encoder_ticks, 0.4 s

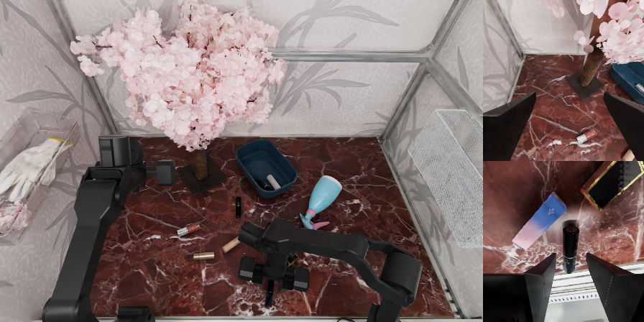R joints 58 106 68 -59 -14 68, 120 -36 32, -27 2 -96, -19 -98 3, 39. L joints 0 69 75 -44 1 -1, 353 306 290, 78 0 -62, 1 -100 2, 86. Camera -113 56 874, 64 -1 -77, 0 -100 1
2705,3249,2817,1373,1888,2820,39,2053,2836,2900,1547,2055,2040,86

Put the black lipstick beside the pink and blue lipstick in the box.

2714,3263,2786,1421,1886,2832,9,2053,2836,2900,1547,2055,2040,86
